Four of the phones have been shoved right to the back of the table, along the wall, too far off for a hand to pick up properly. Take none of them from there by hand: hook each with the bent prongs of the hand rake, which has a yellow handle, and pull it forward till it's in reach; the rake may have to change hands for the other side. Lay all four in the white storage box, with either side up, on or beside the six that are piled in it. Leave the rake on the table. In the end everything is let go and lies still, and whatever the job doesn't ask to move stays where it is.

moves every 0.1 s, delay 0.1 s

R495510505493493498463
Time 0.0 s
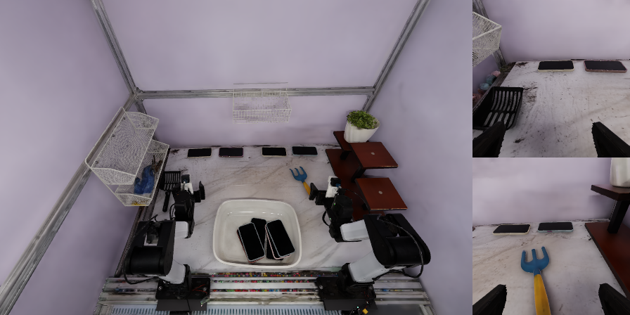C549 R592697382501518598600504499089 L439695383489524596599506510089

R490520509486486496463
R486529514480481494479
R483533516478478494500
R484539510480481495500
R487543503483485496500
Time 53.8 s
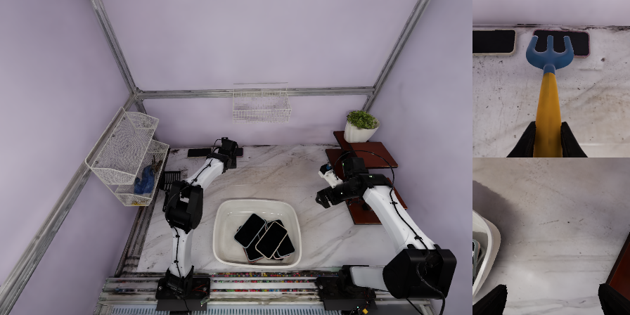C549 R587686358483592536591500542088 L479693419496576565600502503024

L515512541500508498490
L512512527499507499490
L509502514501505499490
L504491507503504499490
L504485507505503498490
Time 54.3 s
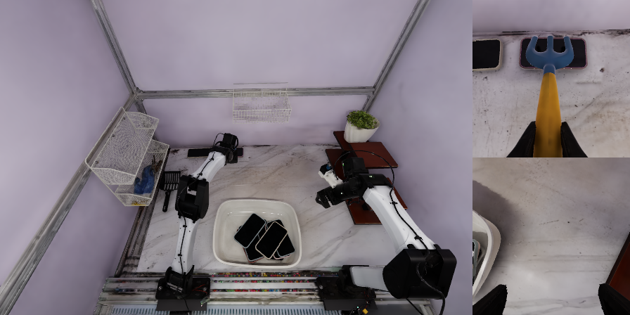C549 R587686358483592536591500542088 L483701427499579561600502498024

L504484508505503498490
L504484509505503498490
L504484508505502498490
L503488506504502498490
L502494504503501499490
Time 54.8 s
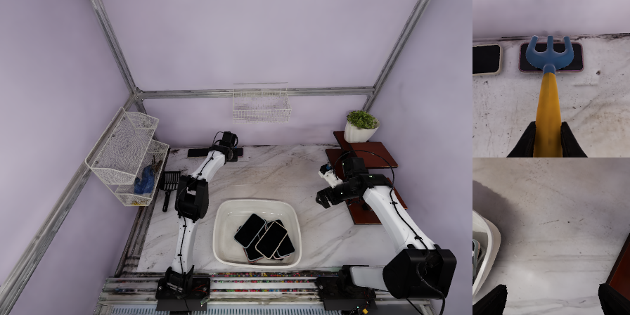C549 R587686358483592536591500542088 L483698428502578563600501496024

L501495503
L501496502
L500497501
L500498500
hold
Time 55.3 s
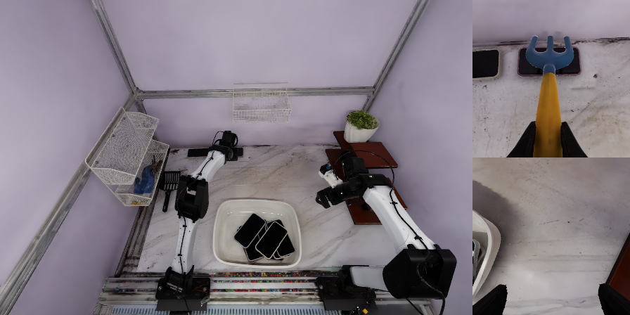C549 R587686358483592536591500542088 L484697429503576565600501495024

hold
hold
hold
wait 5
L499498499
L500497499
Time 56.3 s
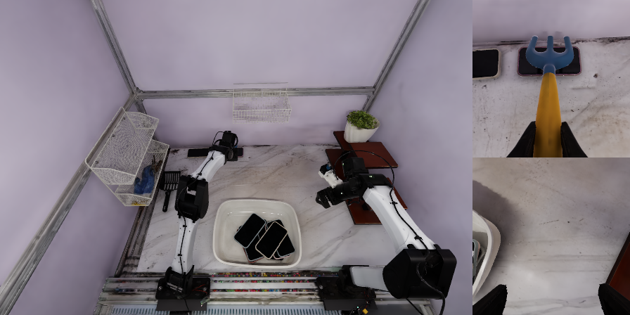C549 R587686358483592536591500542088 L484698429502577564600501495024

L500497500
L500497500
L500498500
hold
hold
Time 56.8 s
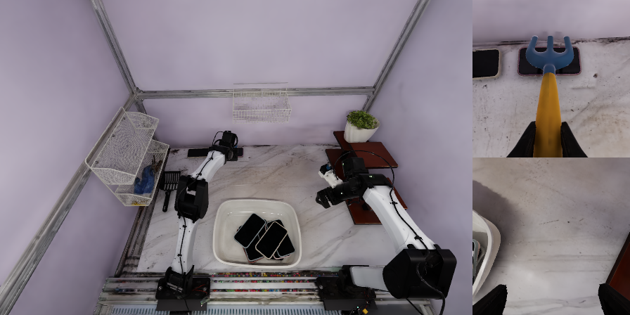C549 R587686358483592536591500542088 L484697429503576565600501495024

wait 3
L501508506500499500490
L502515511499498500490
L503522514
L503531516497497500490
L501544510494497501490
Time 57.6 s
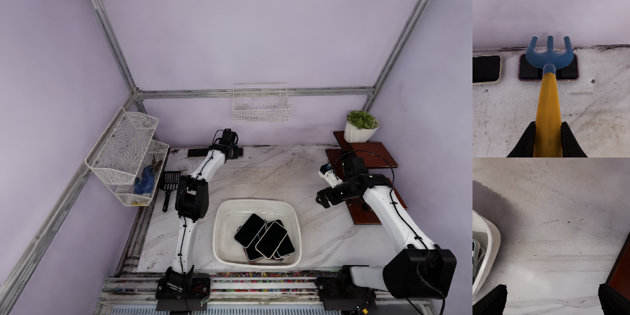C549 R587686358483592536591500542088 L484695432503574567600500496024

L500549506492498501490
L499540502493499501490
L499529502495499501490
L500522502496499501490
L500521502497499501490
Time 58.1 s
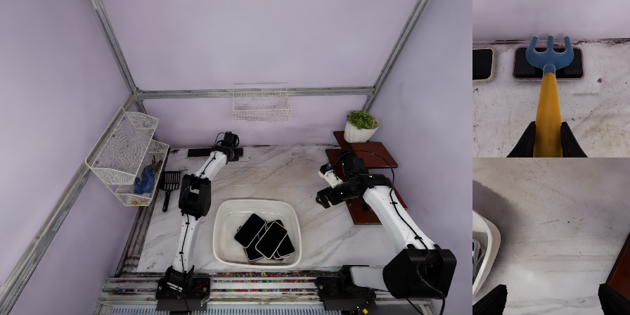C549 R587686358483592536591500542088 L485702433502577564600500497024

L500521502496499501490
L499522502496499501490
L499521501496499501490
L499516498497499501490
L499507498
hold
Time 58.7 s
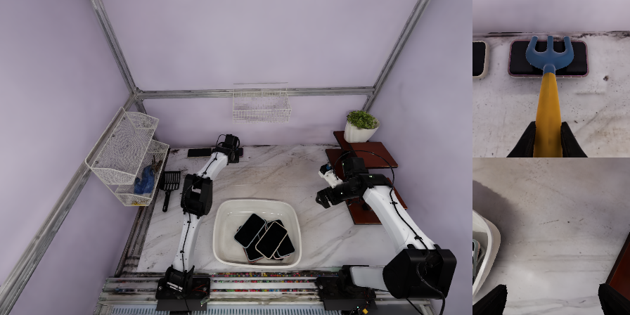C549 R587686358483592536591500542088 L485708433500579562600501498024

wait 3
L498508490495500500490
L496515481490500501490
L495515463484498501490
L494514445478497501490
L493510426473496501490
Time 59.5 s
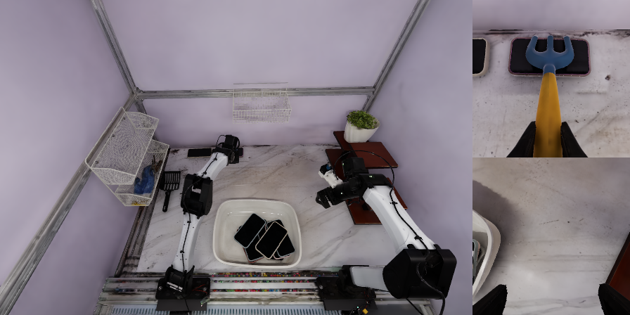C549 R587686358483592536591500542088 L484708431500580560600500501024

L492507413469495501490
L496504405468496501490
L500501403468497501490
L502499402471497500490
L503497402473496500490
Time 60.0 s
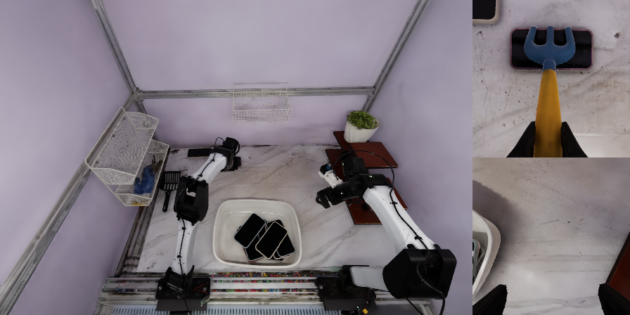C549 R587686358483592536591500542088 L482704409496591542600501508024

L504500403476497499490
L504502405479498499490
L503505412481500500490
L501505419482502500490
L500505440484502500490
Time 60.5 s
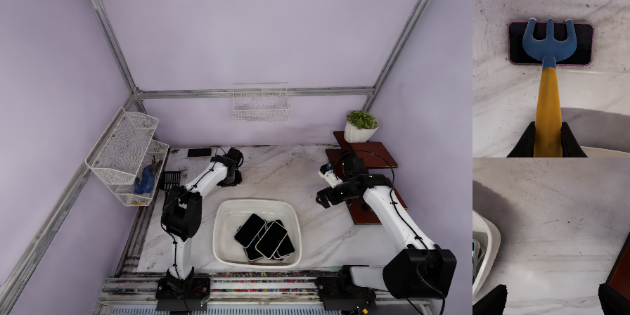C549 R587686358483592536591500542088 L484702383496595530599501510024

L499505457486502500490
L499493479491502500490
L499480493494502500490
L496468505498503500490
L494461518502503500490
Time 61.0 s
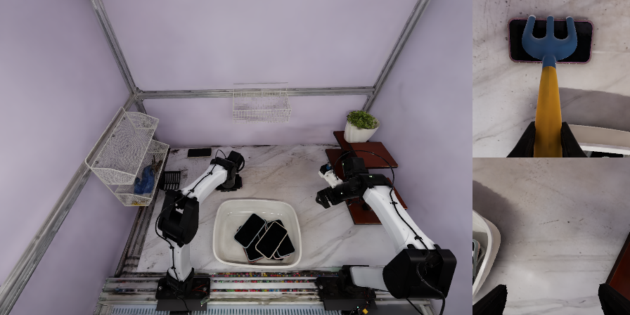C549 R587686358483592536591500542088 L485695381497596529600500509024

L477475526505504501490
L459491528506503502490
L444506528506503503490
L441509530509504503490
L443505532512506501490
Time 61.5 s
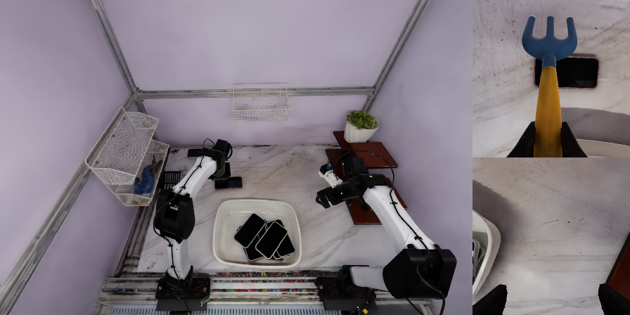C549 R587686358483592536591500542088 L465696392493593535599502512024

L447499535515507500490
L449493538518508499490
L450491540519508499490
L459492543517509499490
L468495546515509499490
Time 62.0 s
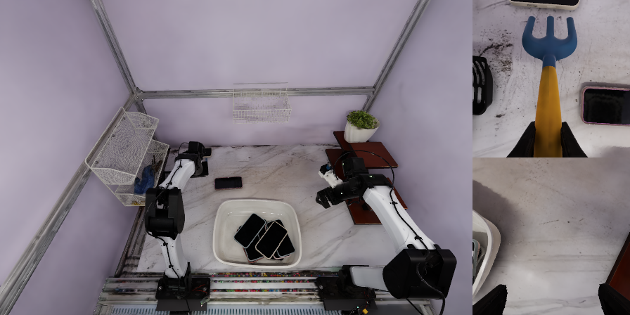C549 R587686358483592536591500542088 L441698405492587549599502513024

L485502550511509499490
L497508553507508499490
L504507553505507499490
L505505551505506498490
L505501534504505498490
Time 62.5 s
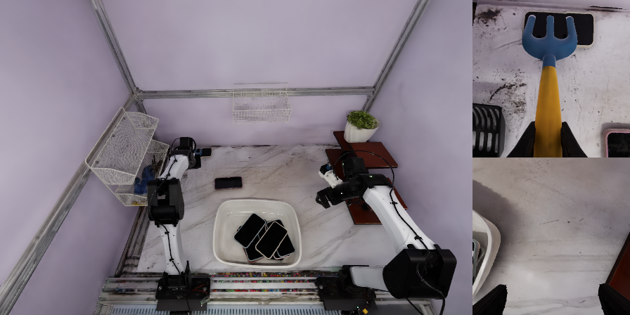C549 R587686358483592536591500542088 L436703422493583555600502510024

L506499516502504498490
L506498503500504498490
L505496502500504498490
L505496502500504498490
L505496503501504499490
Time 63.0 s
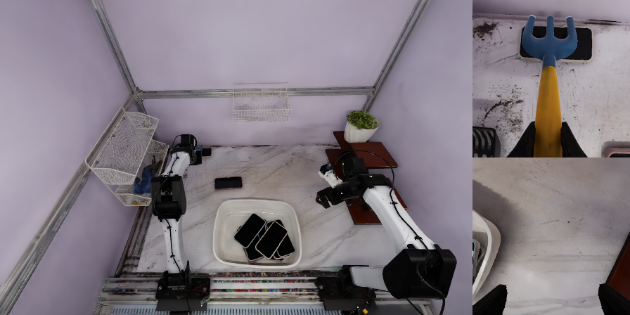C549 R587686358483592536591500542088 L437703426494583555600502508024

L504498502501503499490
L503500501
L502501501
hold
hold
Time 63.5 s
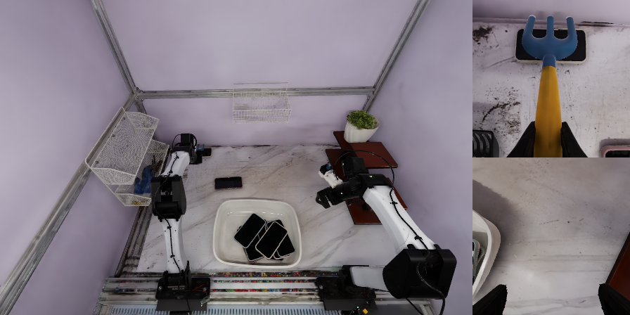C549 R587686358483592536591500542088 L438703426496583556600501506024

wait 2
L500509509
L499517517499499500490
L499524517498499500490
L500527510496499500490
L500517501497499500490
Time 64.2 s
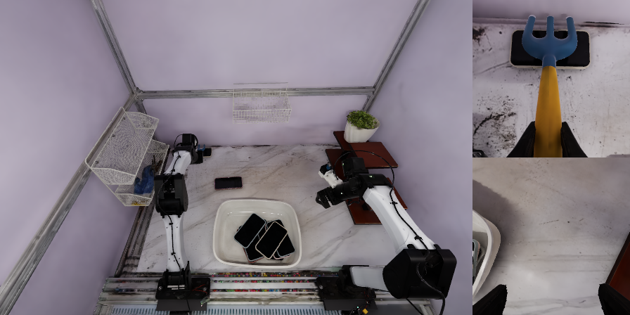C549 R587686358483592536591500542088 L438710431496584554600501506024

L500505500
L500496500
L500496500
L500496500
L500496500
L500496500
L500496500
L500496500
L499496500
L499496500
L500496500
L500496500
L500497500
L499497500
L499496500
L499497500
L500497500
L500497500
L500497500
L499497500
L499497500
L500497500
L500497500
hold
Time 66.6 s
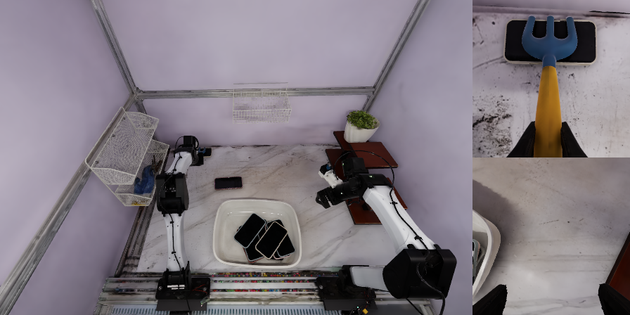C549 R587686358483592536591500542088 L438712431496585553600501506024

hold
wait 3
L500511492495500500490
L499521484491500499490
L500522466485498499490
L502522451480496499490
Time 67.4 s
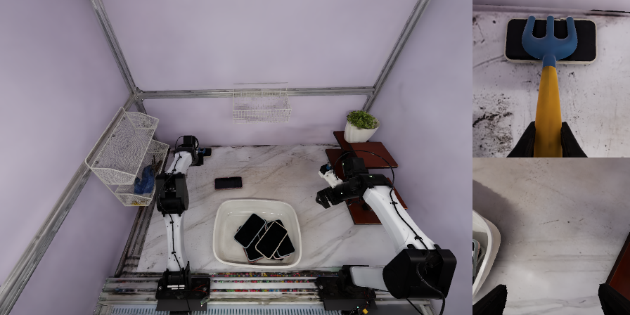C549 R587686358483592536591500542088 L438712430496585552600501506024

L504519430475494498490
L505518417471493498490
L506517409469493498490
L510517406467494498490
L514518404466495497490
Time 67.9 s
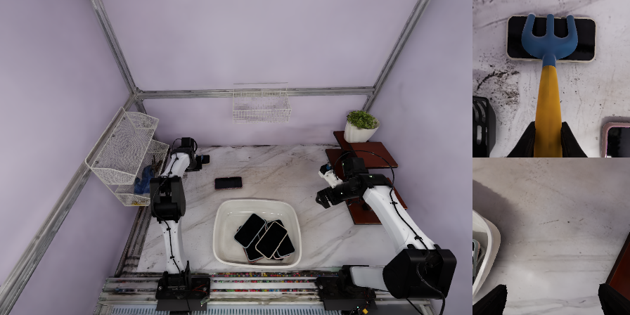C549 R587686358483592536591500542088 L438707411495592539599500514024

L516517402465495497490
L518516400465495496490
L519515398466496496490
L517517401469499496490
L515518405472501497490
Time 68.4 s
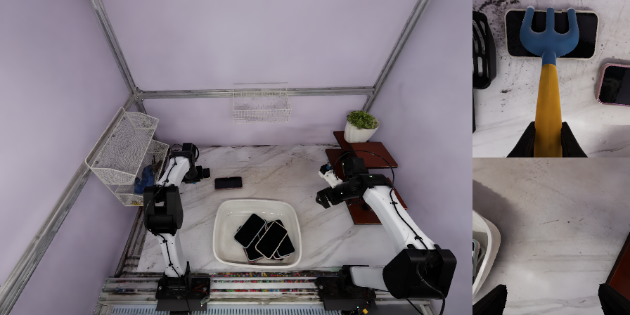C549 R587686358483592536591500542088 L443703387496598521598500519024

L512520426476501497490
L509521446478501497490
L505510475488501499490
L503500493497501500490
L501487507506502501490
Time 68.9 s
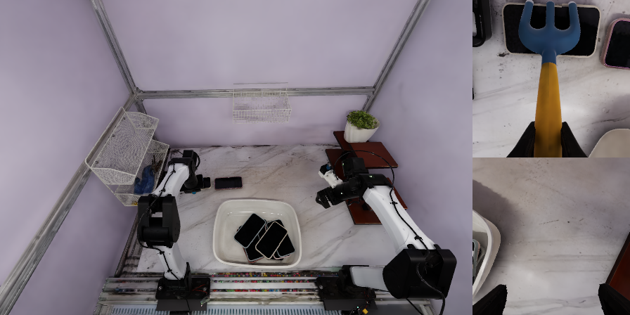C549 R587686358483592536591500542088 L444702377496599516598501518024

L500475522514502502490
L500479521513502502490
L500488517508502502490
L501500508502502502490
L501505503
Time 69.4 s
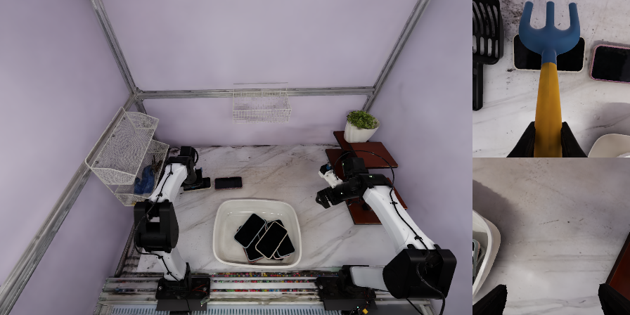C549 R587686358483592536591500542088 L444695381495595530598499518024

L502506501498502501490
L502506501498502501490
L502506501
L501506501
L500507501
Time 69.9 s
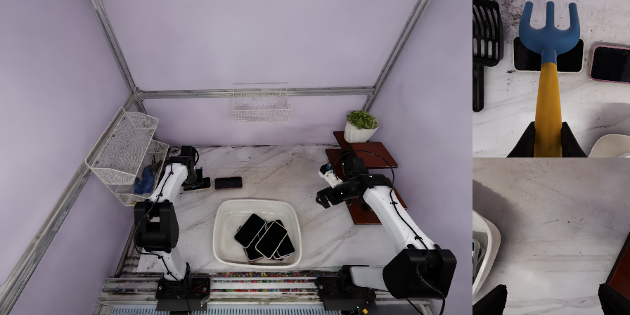C549 R587686358483592536591500542088 L444695382495595530599500517024

L500507500
L500505499
L500502499
hold
hold
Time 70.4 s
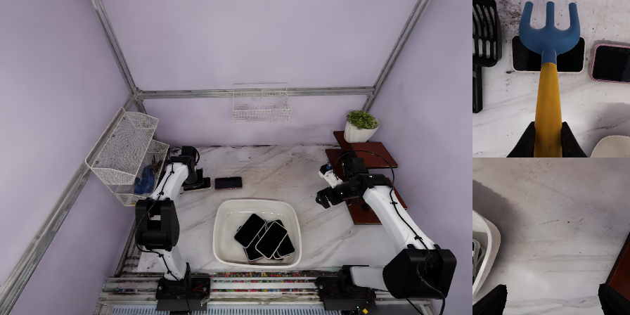C549 R587686358483592536591500542088 L444696382495596528599501517024

L506505512503508499490
L512510523506515498490
L521517541511526496490
L528521552515533493490
L534521560518539491490
L536518564520542490490
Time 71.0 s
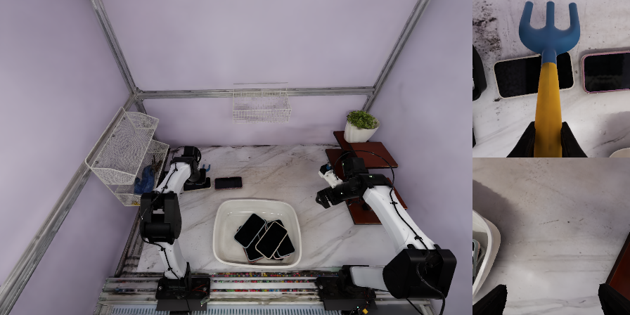C549 R587686358483592536591500542088 L451706396508593537599497485024

L536514567522543490490
L537509568524544490490
L535507565524542489490
L533508561523541489490
L529511546518532490490
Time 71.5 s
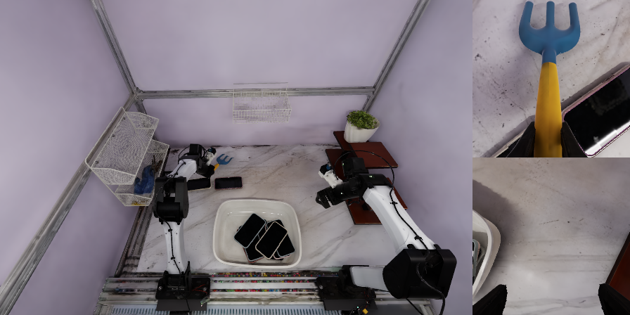C549 R587686358483592536591500542088 L462715418534583544582497443024

L525514532514524492490
L520515517508515493490
L517515512506510494490
L512512509505506494490
L509510506504505494490
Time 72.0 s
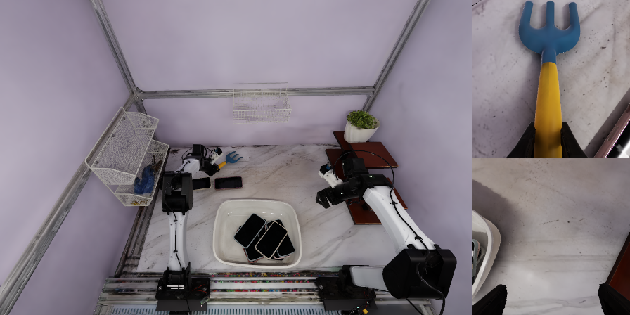C549 R587686358483592536591500542088 L466724427544577546571501430024

L508507503502504495490
L508506500501503495490
L507504498500503496529
L507504498500503496530
L507504497500503496525
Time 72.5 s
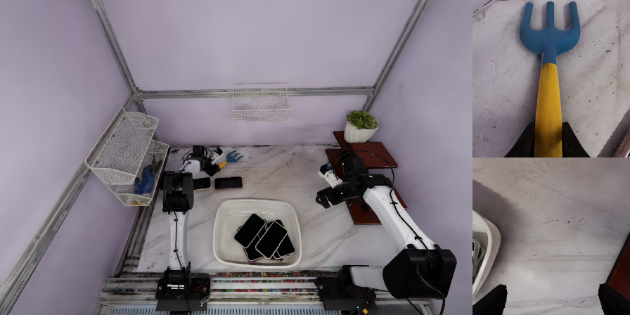C549 R587686358483592536591500542088 L466724428545576547571503429050

L507505496499503496500
L506506495498502496500
L504507495498502497500
L502506495
L501504497
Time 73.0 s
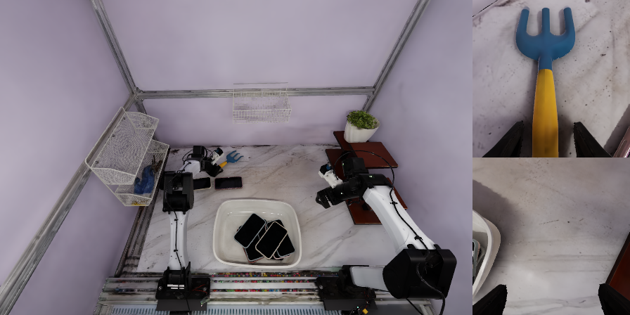C549 R587686358483592536591500542088 L468725428549574546569500427052

L500501498
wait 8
L499483502503500501500
L499467505506499500500
L504451498508506504538
L510436491510513508538
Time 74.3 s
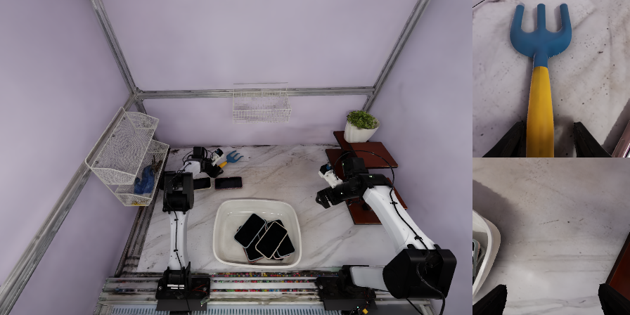C549 R587686358483592536591500542088 L469723426549574545567501426078

L520441476507524516520
L529454463503533521500
L532473452498539526500
L530489442493541529500
L518503446490534527500
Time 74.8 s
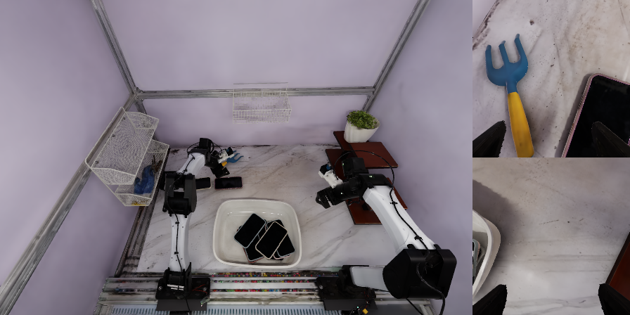C549 R587686358483592536591500542088 L482710414546585527529515405089

L509514454489527523500
L497529467488517517500
L491540477487509512500
L490531486490504508500
L492515492494501505500
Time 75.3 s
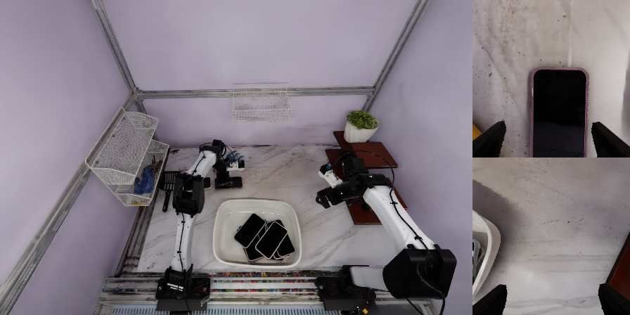C549 R587686358483592536591500542088 L485720405537593509508507401089

L494501497498500503500
L495496499
L495496499
L495496499
L496496500
L497495501
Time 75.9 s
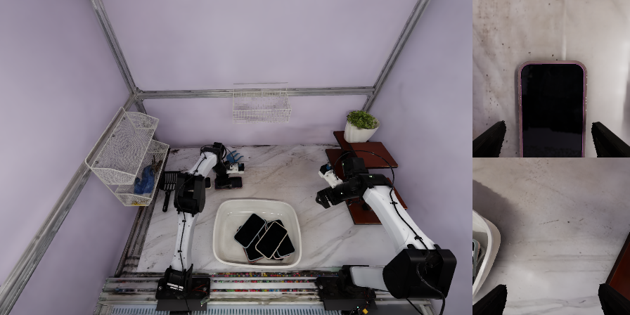C549 R587686358483592536591500542088 L484721404535593507507505400089

L498497501
hold
hold
hold
hold
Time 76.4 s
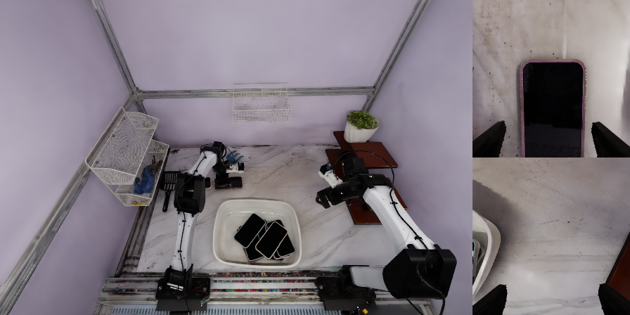C549 R587686358483592536591500542088 L483720404534594507507505400089

hold
L500509498498500501500
L500518496496500501500
L500523496495500501500
L499526495494500501500
L499525495494500501500
L499521495495500501500
L499519495496500501500
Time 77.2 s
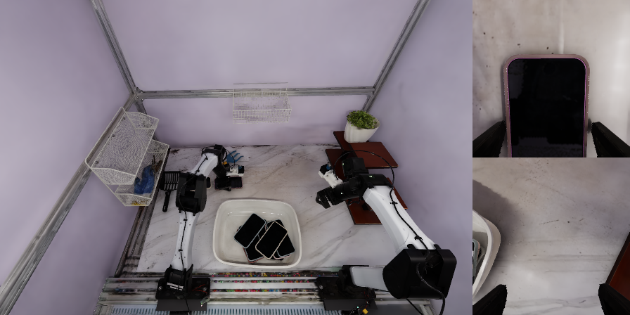C549 R587686358483592536591500542088 L483726403533594502507500400089

L499520495495500501500
L499515496496500501460
L499510497497500500460
L499508495497500500460
L499505495498500500460
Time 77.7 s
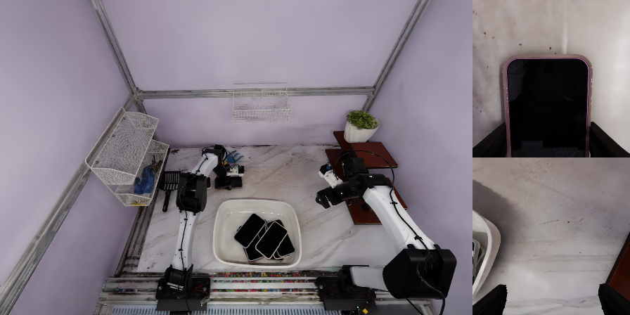C549 R587686358483592536591500542088 L483726403533594503507501400077

L503489491498496500460
L505472488498492500490
L507451483498487499490
L510430482499484498490
L518416478502481497490
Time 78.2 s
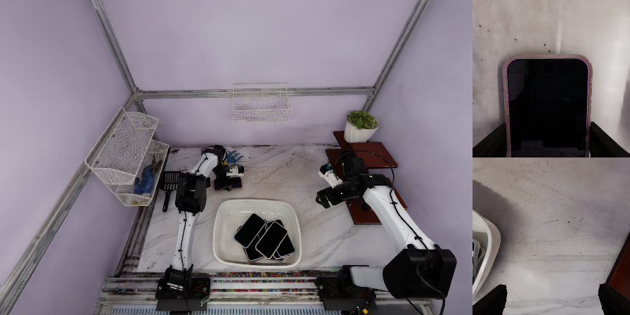C549 R587686358483592536591500542088 L484718399531595503517497402077

L523413473503479496490
L530431460502478496490
L534450449501477497490
L538473443500477497490
L540483448502477496490
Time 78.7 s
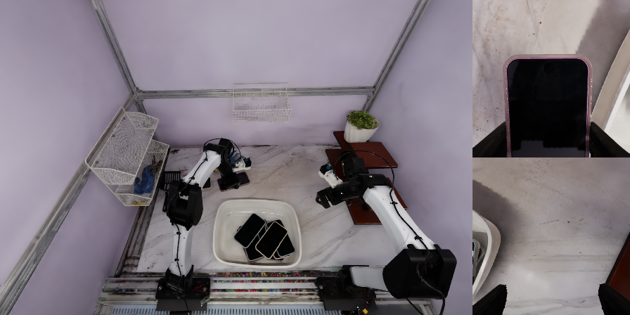C549 R587686358483592536591500542088 L496699378530595507537495407077

L541486454505476495490
L541484459507475495490
L542483460508475494490
L543482459508475493490
L542484458508474493490
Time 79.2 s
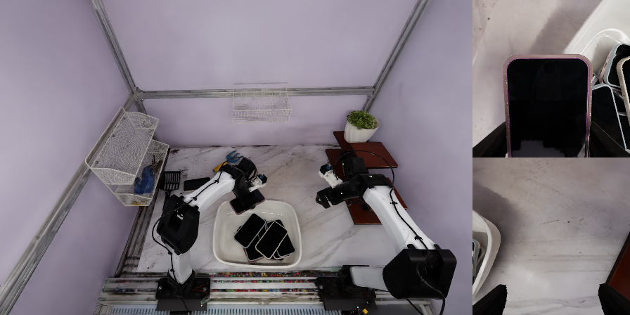C549 R587686358483592536591500542088 L510699357527595513553496415077

L541484458507473493490
L540487459507473493490
L539490459507474492490
L532500467506477492490
L527507474506481492490
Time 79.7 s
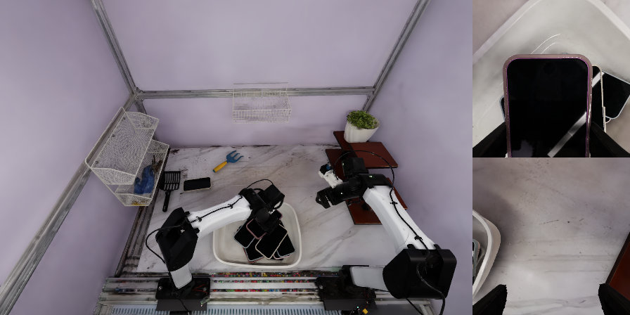C549 R587686358483592536591500542088 L526700333524595520569498427077

L523515483506485493490
L523521486506488493490
L519515495506491494490
L514509501505493494490
L510499508505494494490
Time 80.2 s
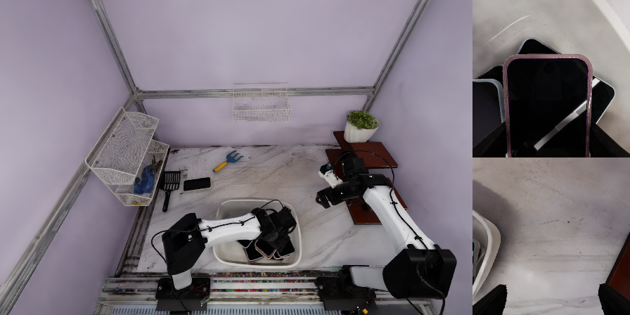C549 R587686358483592536591500542088 L531708325523594524575498434077

L508494510505495494490
L507495509505496495490
L505495508505496496490
L504496507504497497490
L503496504503498498490
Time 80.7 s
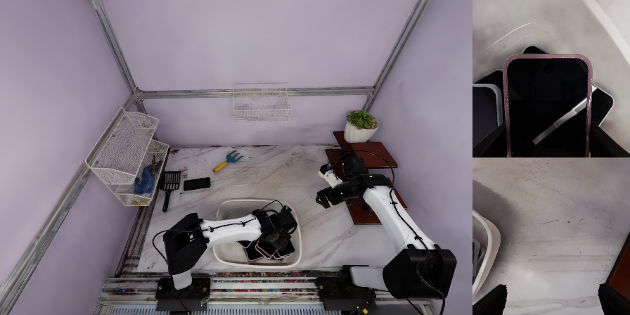C549 R587686358483592536591500542088 L532708327525593527577498437077

L502497502
L501498500
L500498499
L500498498
L500498498
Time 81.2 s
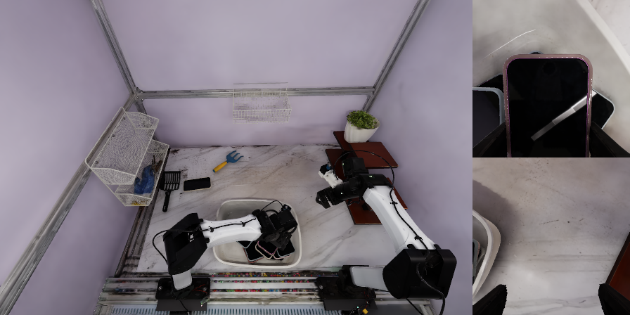C549 R587686358483592536591500542088 L533707327526592529578498438077

L500498498
L500498499
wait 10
L500506498499500501490
L499513496498500504490
L498519496497500505490
L497525496496500507490
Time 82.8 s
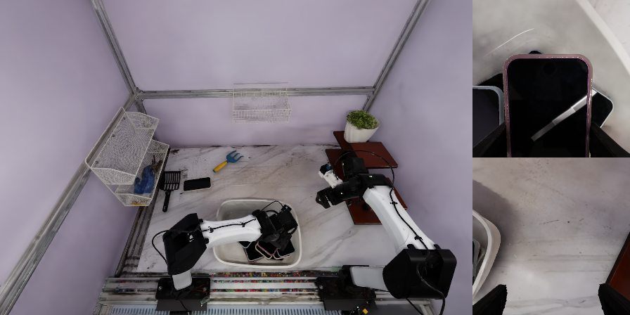C549 R587686358483592536591500542088 L533708326525592529578499437077

L497524497497500506490
L497521498497500506490
L498516498497500504514
L498514498498500504514
L498514498498500504513
